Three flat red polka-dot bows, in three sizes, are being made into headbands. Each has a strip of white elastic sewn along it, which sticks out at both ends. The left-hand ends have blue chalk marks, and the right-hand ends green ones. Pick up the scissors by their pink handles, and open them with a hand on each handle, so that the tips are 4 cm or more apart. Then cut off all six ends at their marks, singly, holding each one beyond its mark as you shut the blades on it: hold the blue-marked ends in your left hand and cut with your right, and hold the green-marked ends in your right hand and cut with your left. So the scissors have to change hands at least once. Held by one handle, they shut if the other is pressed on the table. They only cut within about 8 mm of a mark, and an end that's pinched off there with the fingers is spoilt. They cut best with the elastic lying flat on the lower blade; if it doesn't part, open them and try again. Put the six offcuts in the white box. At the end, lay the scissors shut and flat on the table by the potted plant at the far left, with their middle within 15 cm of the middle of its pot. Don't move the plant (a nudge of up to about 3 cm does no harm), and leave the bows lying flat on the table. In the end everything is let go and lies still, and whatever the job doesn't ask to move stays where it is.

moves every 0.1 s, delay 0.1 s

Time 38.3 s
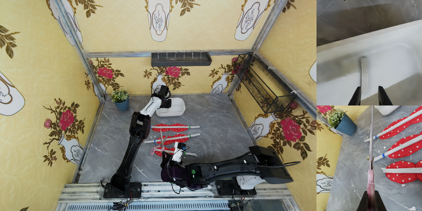C549 R504676319458544579575567502009 L515699423532584543594478472023

R510505493497497489491 L463444428510539505500
R512499476491491481491 L460466424512542504537
R513492460486485475491 L463483426513543504537
R509494451482481474491 L466498426513545504519
R508504448481480474491 L468502425513546504500
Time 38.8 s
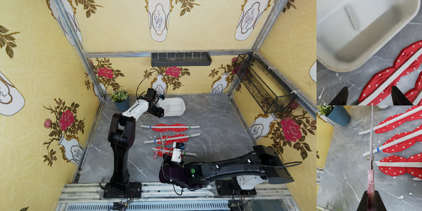C549 R504674313460557572584554503009 L498687392541587529575487435060

R513519464485484477491 L468506425513546503500
R515527478490488480491 L468509425513546502500
R514525488494492484491 L470516429510542501500
R509518492497495489491 L473522432508538501500
R507511495499496493491 L483527449505529499500
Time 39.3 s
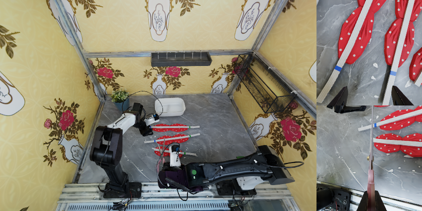C549 R506676303463574556592539509009 L483695362546588515537496407060

R504507496500497495491 L491528464504522498500
R504506497500498496491 L499524483505514497500
R504506498500498496491 L502521493505509496500
R503505498500498497491 L503519497503505496500
R502504498 L503518497501503496500
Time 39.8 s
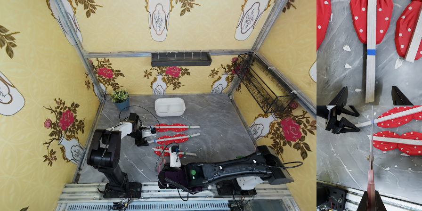C549 R507677303465576555593536510009 L478706351546588508517500401060

R502503499 L503512497500502496482
R502503499 L503508496500502496482
R501503499 L503503495499502496490
R501503499 L502502493499502496500
R501503499 L502501491498502496500
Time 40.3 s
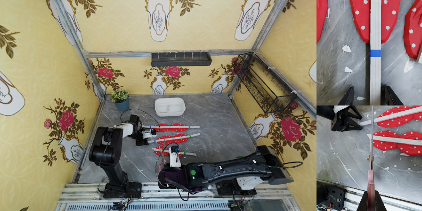C549 R507678303465576554593535511009 L478710353546588510516503401043

R501502499 L502501491497502496500
L502501490497502496500
L502501490497502496500
L502501491497501497500
L502501493498501498500
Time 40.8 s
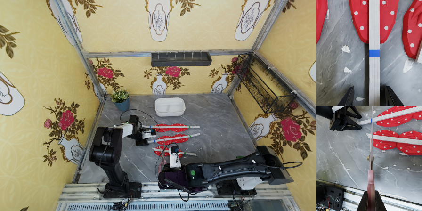C549 R507678302465576554593534512009 L479710352548587510515503401043

L502500496
L501500497
hold
hold
hold
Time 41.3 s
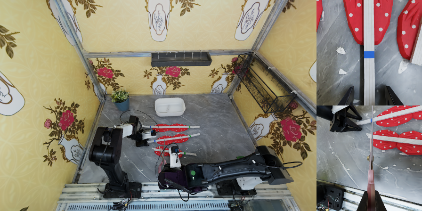C549 R507678302465576554593534512009 L479711351550586508515501401043

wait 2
R499501501 L500500501500501500460
R499503502 L500499502500502500460
R497507505 L500499502500502500481
R494511508 L500499502500502501489
R491514512 L500499503500501501489
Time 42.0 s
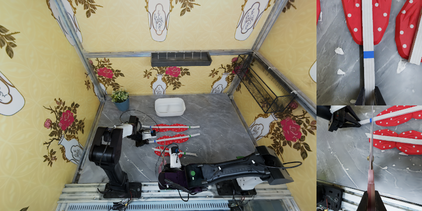C549 R507680302466577554593534512009 L479711351550586508514501401012

R488516514 L500499503500501501490
R487516516 L500498503
R486516516 L500497503500500502490
R487516515 L500492502500500507490
R487517514 L500488502499500512490
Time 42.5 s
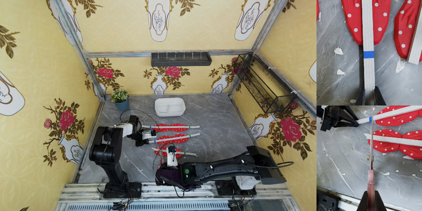C549 R504687306466577555594533511009 L479710351549587506513499401012

R489515513 L500482502499499517490
R489513511 L500477502499498519490
R492508508 L497478501500497518490
R493504506 L495481501500496516490
R495501505 L493488499500495511490
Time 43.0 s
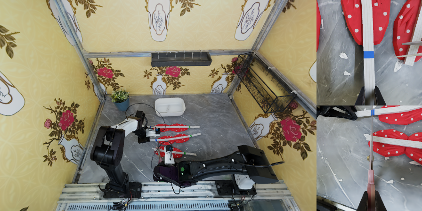C549 R502692310466577555594533512009 L481705352534594503509500400012

R496501505 L493492499500495507490
R497500505 L494494500501496504490
R498500505 L496493502502497503490
R498500505 L498493503503497502490
R498501505 L498493504503497502490
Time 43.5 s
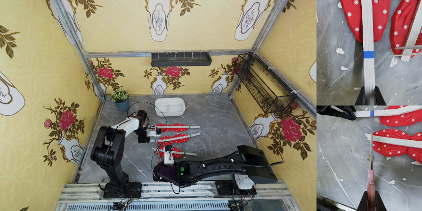C549 R501692310465576554593534512009 L480704350527596501510498401012

R498500504 L499493505503497501490
R499500502 L500495504503498501490
L500497503
hold
hold
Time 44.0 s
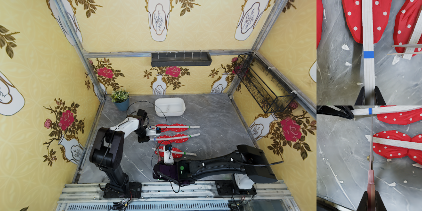C549 R501692311465576554593534512009 L479702351525597504513500401012

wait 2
R499501503
R499501505
R497503513502500500491
R495504518
R493505524503501500491
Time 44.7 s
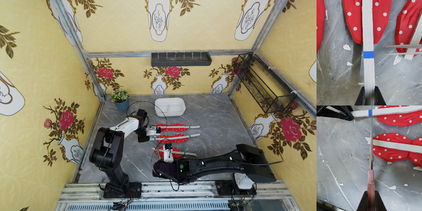C549 R500693313465576555593534512009 L479702352526597505514501401012

R492505526
R491503521
R489499516502499502491
R488497508504499503491
R489498502505500503491
